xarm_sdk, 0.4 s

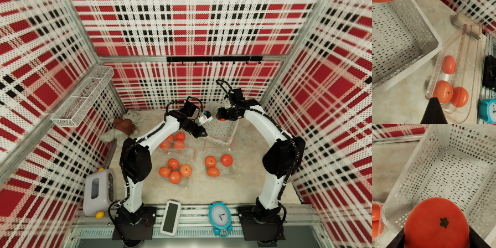R 492 -175 206, 50 19 -84, 6 -98 -19, 63. L 359 -56 200, 0 -73 -68, -85 -35 38, 0. Camera -51 54 796, 64 0 -77, -1 -100 0
right.set_servo_cartesian([491.8, -174.8, 206.1, -167.3, -30.1, -3.1])
right.set_gripper_position(571)
left.set_servo_cartesian([359.2, -56.3, 200.4, 150.6, -38.7, -48.2])
left.set_gripper_position(0)

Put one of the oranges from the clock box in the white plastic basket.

right.set_servo_cartesian([532.6, -167.8, 140.8, -163.4, -28.7, -3.8])
right.set_gripper_position(507)
left.set_servo_cartesian([359.2, -56.3, 200.5, 150.6, -38.7, -48.2])
